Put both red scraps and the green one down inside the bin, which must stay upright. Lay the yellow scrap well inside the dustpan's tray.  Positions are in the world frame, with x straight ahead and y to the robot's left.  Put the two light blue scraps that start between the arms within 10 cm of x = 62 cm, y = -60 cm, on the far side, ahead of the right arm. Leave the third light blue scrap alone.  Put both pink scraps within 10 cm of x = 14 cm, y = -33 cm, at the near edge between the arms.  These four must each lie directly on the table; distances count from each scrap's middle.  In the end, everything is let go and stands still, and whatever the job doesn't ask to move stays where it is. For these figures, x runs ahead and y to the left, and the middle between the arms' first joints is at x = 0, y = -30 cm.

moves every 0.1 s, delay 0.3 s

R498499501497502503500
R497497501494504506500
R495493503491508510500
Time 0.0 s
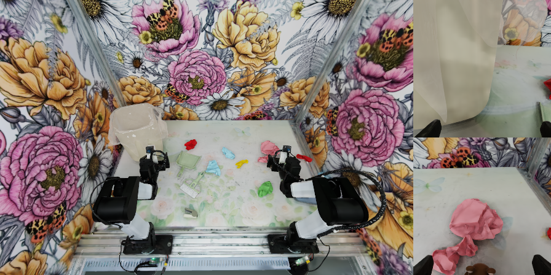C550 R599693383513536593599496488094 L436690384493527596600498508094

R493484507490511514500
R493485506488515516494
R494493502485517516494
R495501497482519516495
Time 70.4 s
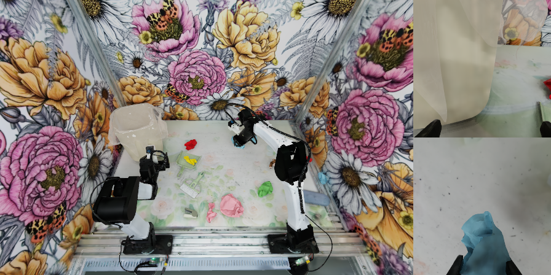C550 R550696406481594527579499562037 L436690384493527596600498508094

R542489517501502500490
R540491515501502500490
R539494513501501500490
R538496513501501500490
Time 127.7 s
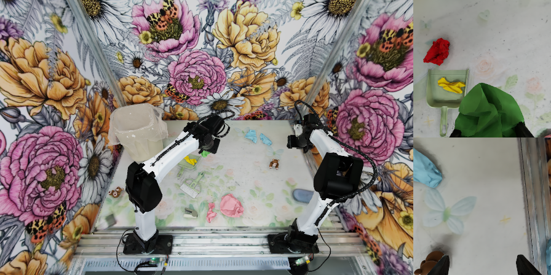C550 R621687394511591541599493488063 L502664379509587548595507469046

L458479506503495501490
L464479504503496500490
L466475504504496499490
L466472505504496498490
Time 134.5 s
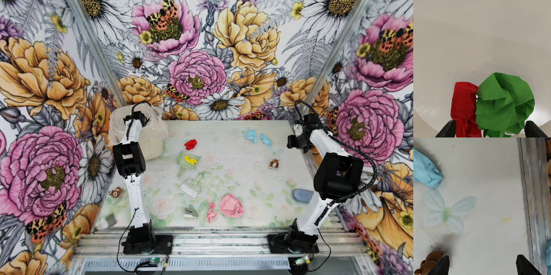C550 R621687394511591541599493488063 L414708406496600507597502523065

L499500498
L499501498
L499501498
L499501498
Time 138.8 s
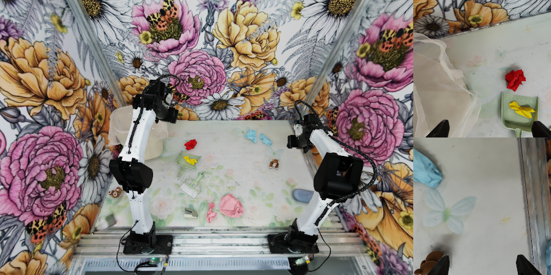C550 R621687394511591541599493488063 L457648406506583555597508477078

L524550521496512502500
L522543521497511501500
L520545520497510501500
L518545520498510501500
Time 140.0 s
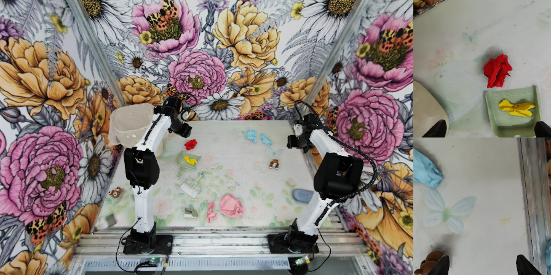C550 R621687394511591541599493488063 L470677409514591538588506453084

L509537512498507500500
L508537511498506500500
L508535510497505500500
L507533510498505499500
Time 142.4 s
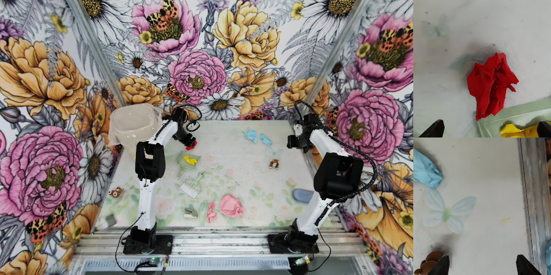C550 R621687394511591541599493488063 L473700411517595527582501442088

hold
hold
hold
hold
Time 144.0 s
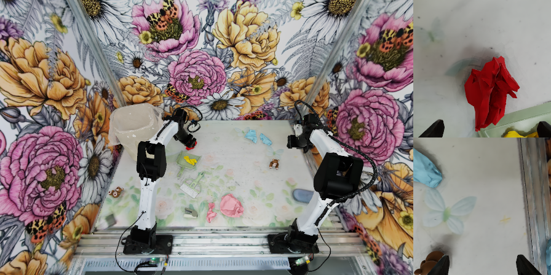C550 R621687394511591541599493488063 L474705412519595524578501437088

L507521510502502499500
L506515509503502499500
L506512507502501499489
L505512505501501500489
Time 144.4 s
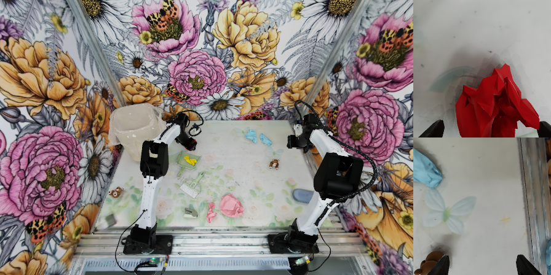C550 R621687394511591541599493488063 L475713414520595523576500435088

L505513502500501500493
L504512502
L504511502
L503511502
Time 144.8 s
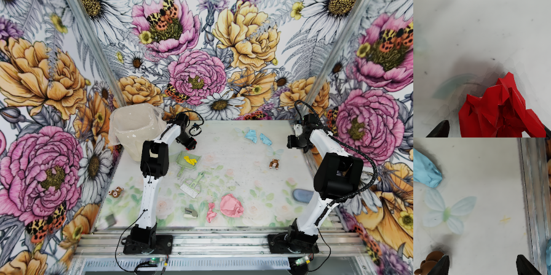C550 R621687394511591541599493488063 L475713416520595525576501435078

L503510502500501500460
L502507501500501500460
L501502501500500500460
L500500500500500500460
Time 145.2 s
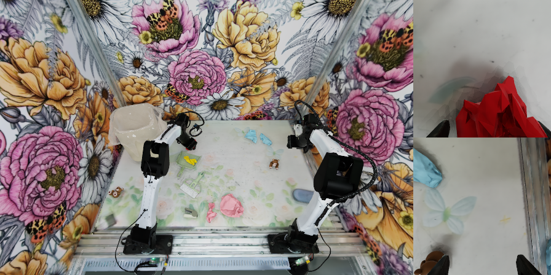C550 R621687394511591541599493488063 L476715416520595525575501434059

L500500500500500500460
L500500500500500500460
L500491499
L500482499
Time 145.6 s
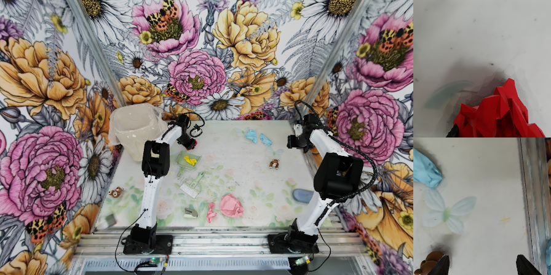C550 R621687394511591541599493488063 L476716416520595525575501434050

L500465499
L500451498
L499443495
L498442490497500501490
L497463486494500501490
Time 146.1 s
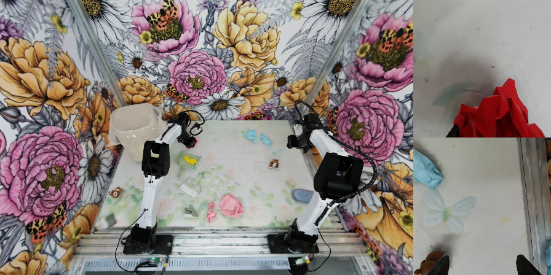C550 R621687394511591541599493488063 L477709419521594527575502434050

L496487483492500501490
L495510480490500502490
L496516483490500502490
L496512487493500502490
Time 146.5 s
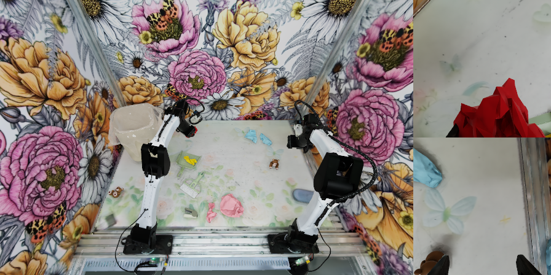C550 R621687394511591541599493488063 L477690421522592533575505434050

L497508490495500501490
L498503493497500501490
L498501496
L499498498
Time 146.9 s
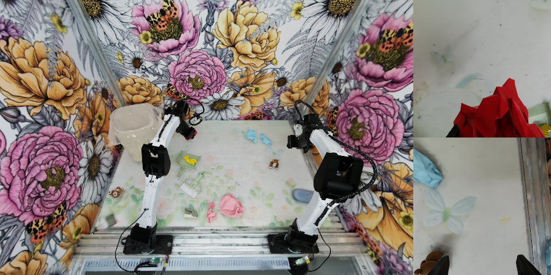C550 R621687394511591541599493488063 L477694417521594526575502434050

L499497500
L499497501
L500497501
L500497501
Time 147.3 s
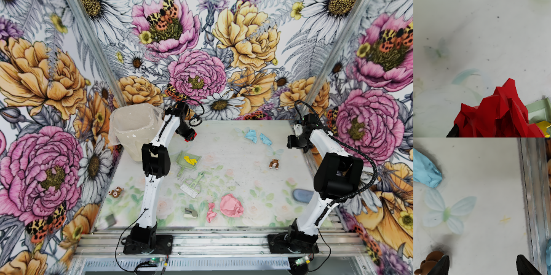C550 R621687394511591541599493488063 L477695416520595524575501434050

L499497501
L499497501
L499497501
L499497501
L500497501
L495483500504496500490
L490469499506492500490
L482447498511486500490
L477425501517482499490
L473414502520479499490
L468414504520477498490
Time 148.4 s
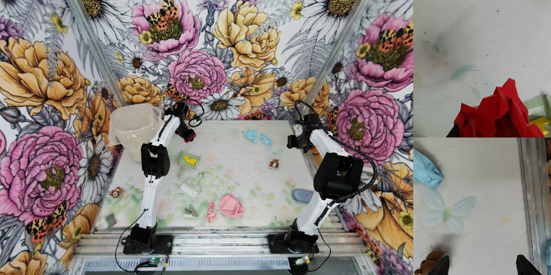C550 R621687394511591541599493488063 L475692414518595524577501436050

L463423503519475497490
L460432501516475497490
L456434500516474496490
L454433500516475495490
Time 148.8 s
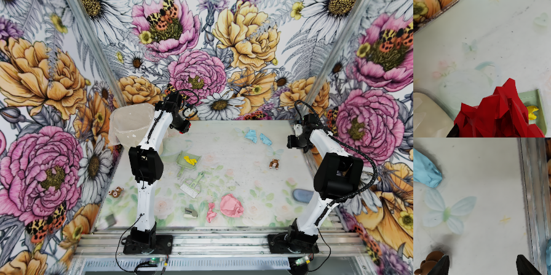C550 R621687394511591541599493488063 L468667413514589544587510452050

L448433498517474494490
L443432496517474494490
L443445494514476494490
L446456495512479495490
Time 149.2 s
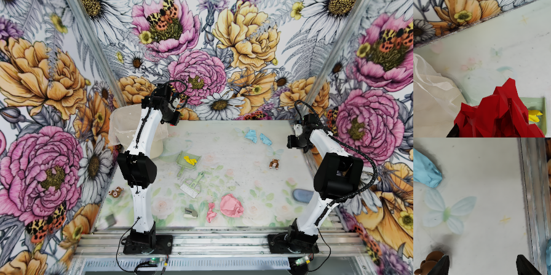C550 R621687394511591541599493488063 L456651412505582556596511474050

L450469495509481495490
L467477497507487497490
L466481497506488497490
L463481497506488497490
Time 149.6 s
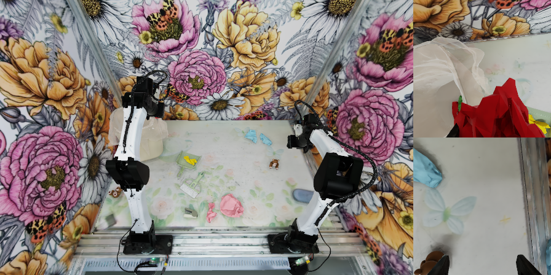C550 R621687394511591541599493488063 L439640411496577564600508497050

L455482497506486497490
L463482498507488497490
L467494500504489497490
L468505502501490497490
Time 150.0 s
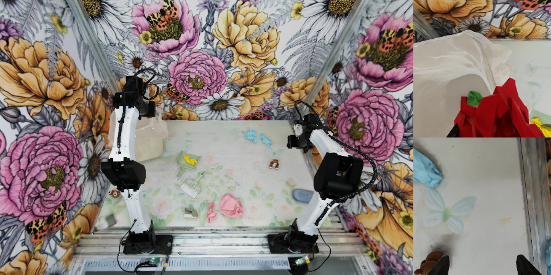C550 R621687394511591541599493488063 L427639409490577563599505508050

L464513503499490496490
L468527505495491496490
L476541509492494496490
L487552512489497495490
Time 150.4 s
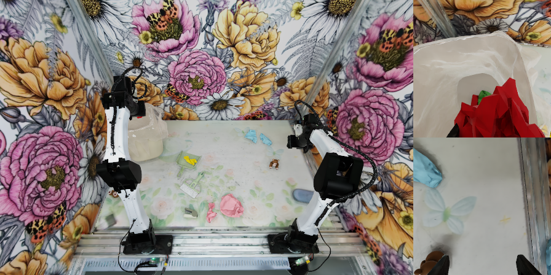C550 R621687394511591541599493488063 L417638408486577563598503518050

L493543510491498496490
L495543509490499496490
L495544507489498496490
L494550507487498496490
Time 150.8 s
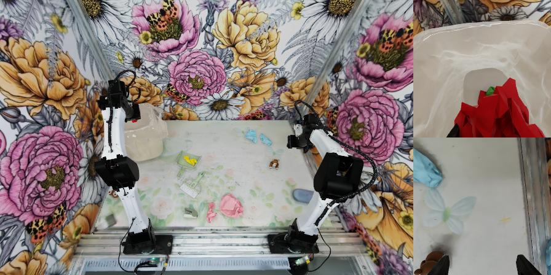C550 R621687394511591541599493488063 L412649409485582555597502523049

L494540506490498497490
L494538504490498497490
L495536501490498497490
L495542501488498496490
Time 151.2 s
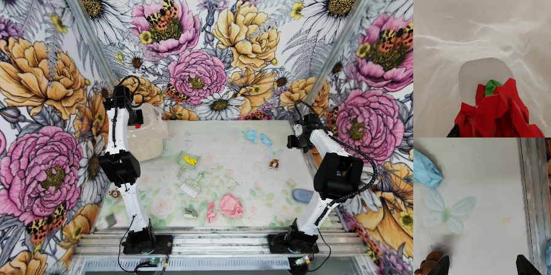C550 R621687394511591541599493488063 L411663410488589543597502522049

L495537501490498497490
L496540497488498496490
L497541492486498496490
L498542490485498496490
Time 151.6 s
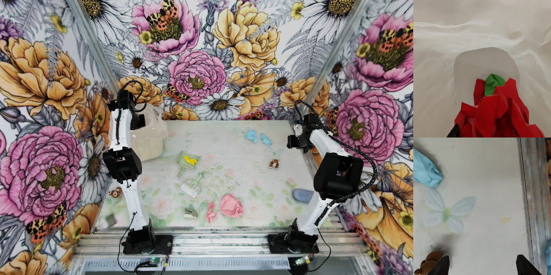C550 R621687394511591541599493488063 L411673410491594534598502522049

L499548487483498495460
L500547484483498495460
L499541485485498496460
L498526489490498497460
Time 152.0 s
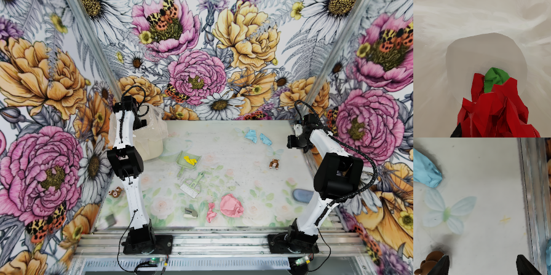C550 R621687394511591541599493488063 L412684408494598521598502522044

L498523491491498498490
L498521492492498498490
L498523492492498498490
L498522491492498498490
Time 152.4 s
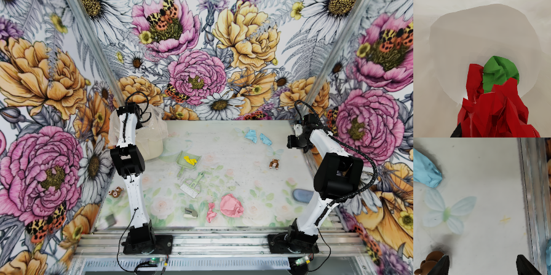C550 R621687394511591541599493488063 L413693405496599510598501522044

L497521493494498498490
L497521494496498499490
L497522495497498499490
L496518497
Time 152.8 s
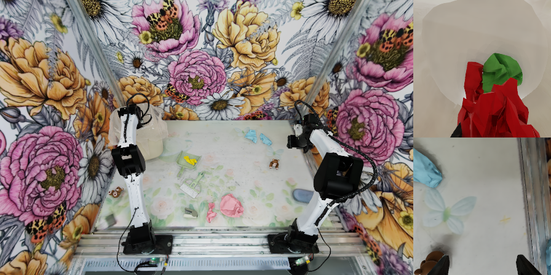C550 R621687394511591541599493488063 L413696404497600506598501522044

L495505503503498501490
L495497505505498501490
L495494503504498501527
L495490502504498501527
